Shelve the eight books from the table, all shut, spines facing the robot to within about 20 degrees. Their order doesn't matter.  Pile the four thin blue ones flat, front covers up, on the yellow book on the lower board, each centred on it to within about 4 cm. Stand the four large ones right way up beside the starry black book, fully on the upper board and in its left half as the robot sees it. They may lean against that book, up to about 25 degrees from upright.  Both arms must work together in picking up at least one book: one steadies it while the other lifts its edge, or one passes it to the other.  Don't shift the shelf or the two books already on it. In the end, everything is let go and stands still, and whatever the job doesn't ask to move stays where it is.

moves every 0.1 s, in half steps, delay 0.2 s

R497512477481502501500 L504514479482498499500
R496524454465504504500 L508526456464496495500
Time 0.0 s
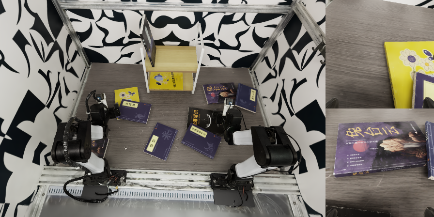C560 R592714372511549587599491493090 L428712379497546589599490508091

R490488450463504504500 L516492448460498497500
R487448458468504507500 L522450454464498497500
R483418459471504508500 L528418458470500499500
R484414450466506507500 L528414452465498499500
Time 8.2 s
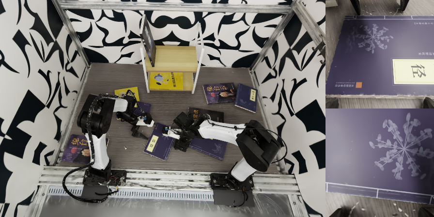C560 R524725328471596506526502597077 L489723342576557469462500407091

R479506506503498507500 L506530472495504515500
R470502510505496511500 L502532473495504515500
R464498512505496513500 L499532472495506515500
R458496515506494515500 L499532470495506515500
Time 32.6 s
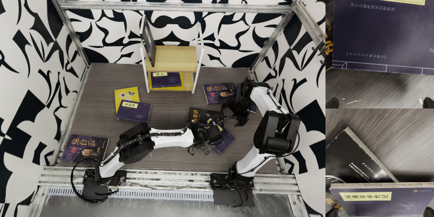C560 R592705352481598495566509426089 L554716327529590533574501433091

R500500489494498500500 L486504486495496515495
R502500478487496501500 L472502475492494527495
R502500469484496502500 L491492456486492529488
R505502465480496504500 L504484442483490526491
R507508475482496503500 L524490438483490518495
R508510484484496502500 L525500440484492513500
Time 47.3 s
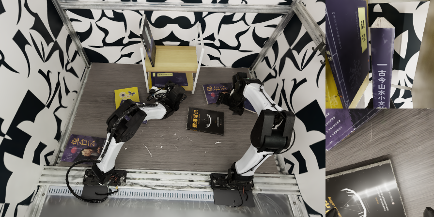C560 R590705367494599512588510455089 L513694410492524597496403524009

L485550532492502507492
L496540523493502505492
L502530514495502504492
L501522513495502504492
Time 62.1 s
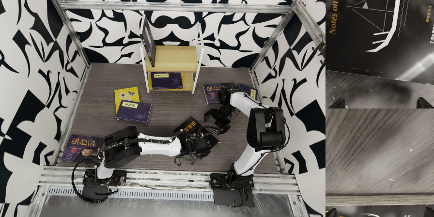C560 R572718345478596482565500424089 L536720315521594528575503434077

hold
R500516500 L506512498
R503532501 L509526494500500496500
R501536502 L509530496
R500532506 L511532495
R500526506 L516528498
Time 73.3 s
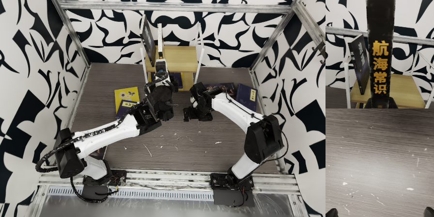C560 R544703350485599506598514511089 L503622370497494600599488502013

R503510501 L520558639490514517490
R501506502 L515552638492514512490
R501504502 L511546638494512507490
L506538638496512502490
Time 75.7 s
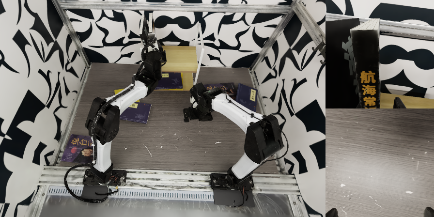C560 R545704350485599507598514513089 L494640423498495600599487501030

L506534441488494507500
L502532409487494510500
L507512368489500509512
L511488347492504507512
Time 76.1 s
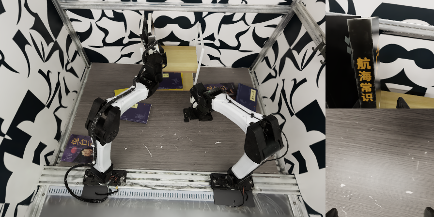C560 R545704350485599507598514513089 L495644417496496600599488503034

L504486388494502507507
L498500442494498507500
L492526486490494513500
L492552501485494517500
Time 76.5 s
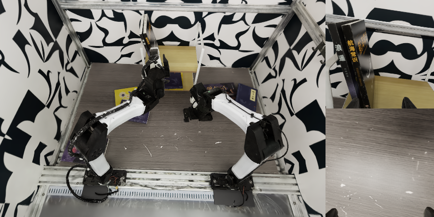C560 R545704350485599507598514513089 L498637398501493600599484498046

L494554502483496518500
L496552502483498518500
L498544501485498517500
L499536503488498513500
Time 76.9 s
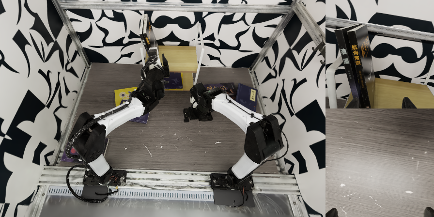C560 R545704350485599507598514513089 L497637397499493600599484499046

L499526503491498510500
L501516502494500507500
L501512502
L501506502
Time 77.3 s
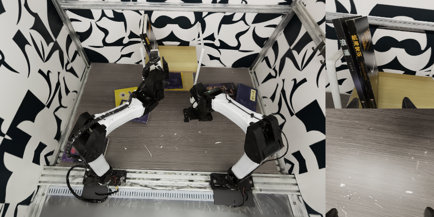C560 R545705350485599506598514513089 L497641397499498600599490501046

hold
hold
hold
hold
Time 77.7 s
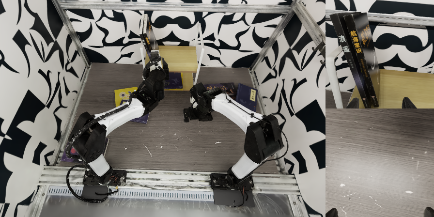C560 R545705350485599506598514513089 L497642397499499600600491501046

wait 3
L493552494477510496500
L487604488452518494500
L455648479427518486518
L427654469415516476518
L409650457407508473524
L406654450401504474515
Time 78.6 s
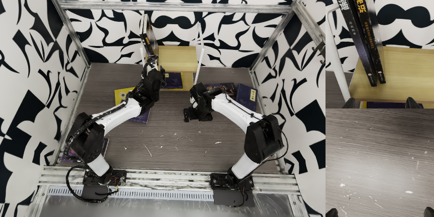C560 R545705350485599506598514513089 L492658398504522597600491498059

L415662444393506487520
L420662442389512498513
L432650454391526514507
L435652457391538525500
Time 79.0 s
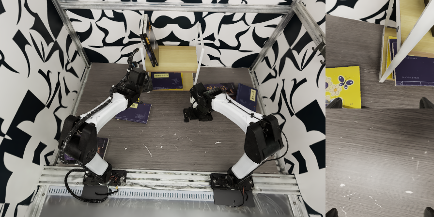C560 R545705350485599506598514513089 L473681394506564577598484506087

L459630491411550530500
L480604521433554525500
L494584507455542516500
L493578477467528509500
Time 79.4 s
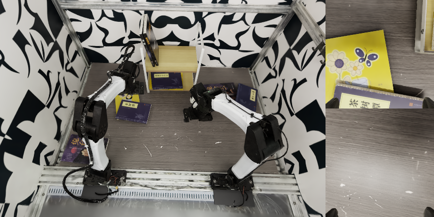C560 R545705350485599506598514513089 L461704396503593537600497499090

L493548457476516505500
L496528469484508504500
L498516479490504502500
L499514481490502502500
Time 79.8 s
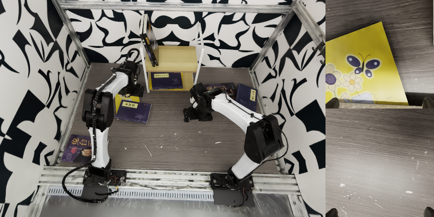C560 R545705350485599506598514513089 L460714397503597524599501486090

L499514481490502502500
L499514481490500502500
L500512483492500501500
L499510487494500500500
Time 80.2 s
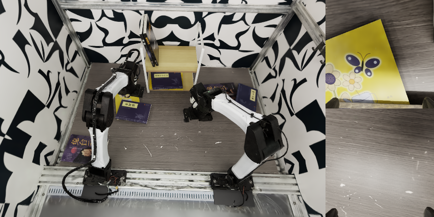C560 R545705350485599506598514513089 L460714397503597523599501485090

L500506489
L500502496
L501502497
hold
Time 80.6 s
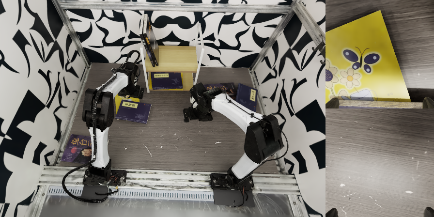C560 R545705350485599506598514513089 L460716395502598520599501484090

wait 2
L502516504
L502530506
L502534506
L503528507
L504518509506500498500
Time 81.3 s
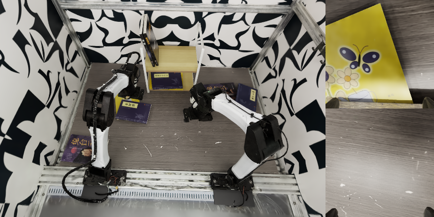C560 R545705350485599506598514513089 L460718394502598518599501484090

L503512507506500498500
L497518488500496500500
L493526468496494502500
L483524457496482502500
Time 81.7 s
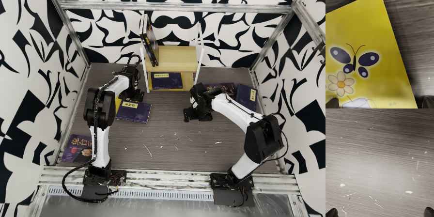C560 R545705350485599506598514513089 L460722393502598517599501484090

L474522446492472501500
L460522428487458501500
L448522409484450502500
L442522394481442501500
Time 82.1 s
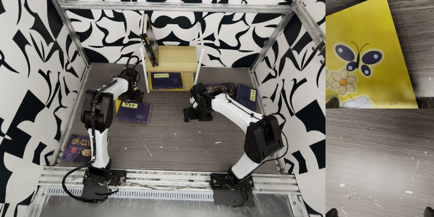C560 R545705350485599506598514513089 L459722392502597525600501491090

L441522388479438502500
L446522388479436502500
L452520388481436501500
L458520386481436501500
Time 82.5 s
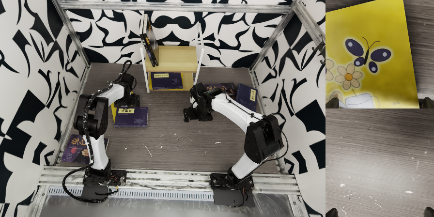C560 R545705350485599506598514513089 L453721383497597525599500511090

L462518381481436501500
L469518381482436499500
L475516381482436499500
L487516384484436498500
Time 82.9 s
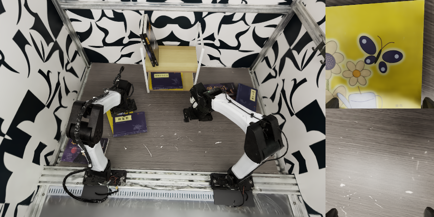C560 R545705350485599506598514513089 L448721372491597523593499537090

L494514390487436499500
L501526381485438500500
L504538373480438499500
L501538392478450498500
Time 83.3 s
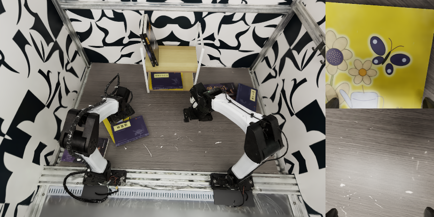C560 R545705350485599506598514513089 L446721361486597522579498561090

L507538389476452495500
L516538379474452493500
L524538374471460492500
L527538375468466491500
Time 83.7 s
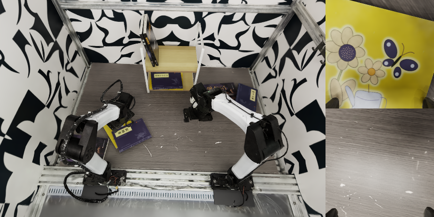C560 R545705350485599506598514513089 L446721354480595524563494578090

L519540393468474491500
L512540407468480489500
L506538413467488492500
L501538413463494494500
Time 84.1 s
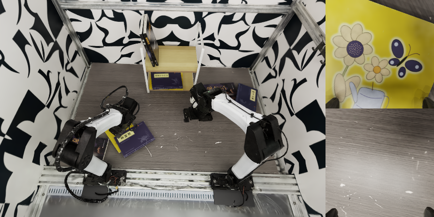C560 R545705350485599506598514513089 L448721348478595523556493583090

L497522424464504495500
L492506432462512498500
L491476456468516496500
L491448489478516494500
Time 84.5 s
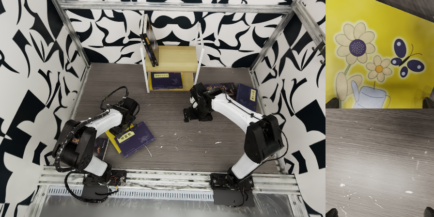C560 R545705350485599506598514513089 L448721347478595522556494583090

L491448504490510496500
L497458514499508498500
L498476501498506501500
L497482497
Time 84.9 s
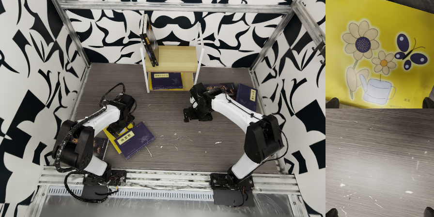C560 R545705350485599506598514513089 L448717345482598512560501580090

L498480501
L500480504
L500482506
L500486506
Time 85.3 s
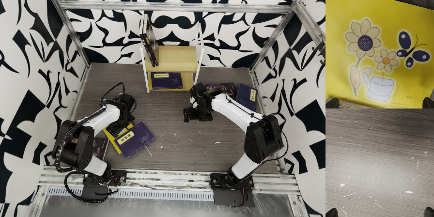C560 R545705350485599506598514513089 L448716344482598510561503579090

L499492503
L498496501
hold
hold
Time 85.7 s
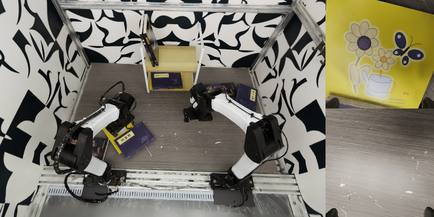C560 R545705350485599506598514513089 L448715345482598512562502579090

hold
R478502488502494495500 L502498495493504494500
R455504475503488492500 L507498486487508488500
R414508453506476489495 L509496485479510480500
R382510438508466488495 L511494485475510476500
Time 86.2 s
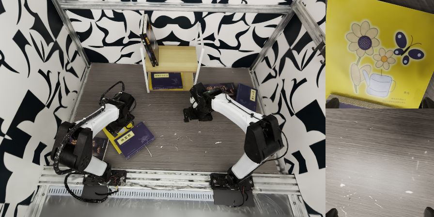C560 R544705349486599506598513514089 L448714345483598511562502578090

R366508436513464488493 L514494486472510473500
R362502442518466491495 L515498483470510473500
R362498448522470495494 L517502478467512472500
R360498449523472499500 L516500476466510471500
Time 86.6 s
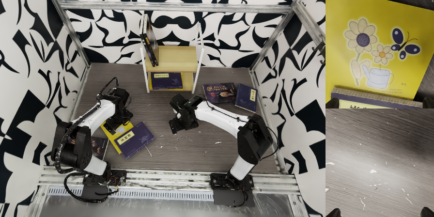C560 R525708337490599504593508535082 L448711345493600504565501576090

R355498451528474504500 L518498480470510469500
R349498453529476508500 L518496482472510468500
R360502453528480510500 L514504492475506471500
R373506454527482513500 L511512500478504472500
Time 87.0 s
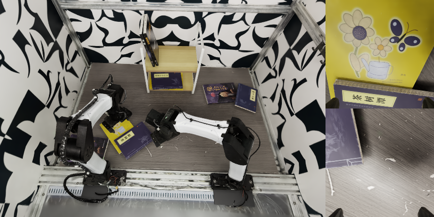C560 R502710325491599510585502553078 L448709345505600493568502574090

R404514472520490511500 L511528500484502481500
R424520488515496511500 L511538495490502485500
R454530504512502508500 L513548484490502491500
R479536511510504504500 L510560477486500493500
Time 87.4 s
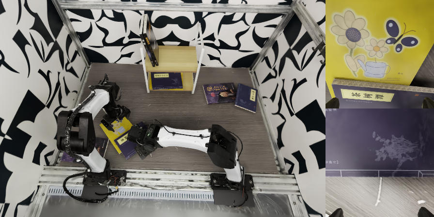C560 R484714314487598516576500564078 L448710346515598486569500572090

R487522510509504505500 L507556475485500495500
R492514507508502503500 L508540482489498494500
R490504508508502503500 L508526488493498494500
R492502507508502503500 L508520488493498494500
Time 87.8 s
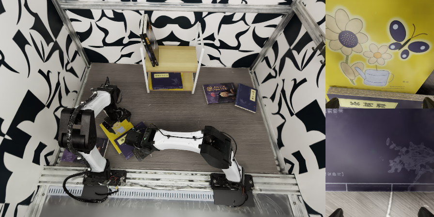C560 R482719315486598517577500564078 L449715345516597483569501572090

R494502507507502501500 L507520484491498495500
R494502507507502501500 L506520483491498495500
R496502506 L505518485492498497500
R498502505 L503512490495500498500
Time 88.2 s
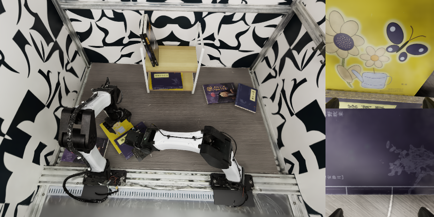C560 R482719316485597519578499563078 L449716345517597483569500572090

L503504497
hold
hold
hold
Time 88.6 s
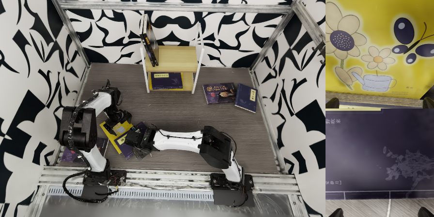C560 R482719317485597521578499562078 L450718344518596481569501572090

hold
R495514493498502501500 L501518502
R490530491499504503500 L502534506500506500500
R493534492 L502536506
R493528494 L503530507
R494518500 L502524506
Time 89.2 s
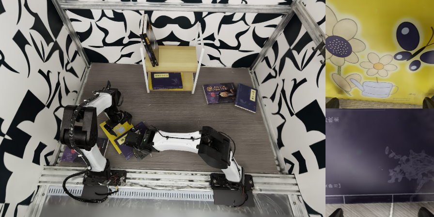C560 R481723316486597521579498561078 L450721343518596479570502572090

R490512502 L503528501501500502500
R494516502 L508528493
R500522500500502500500 L513526484496500502500
R503520501 L518524475
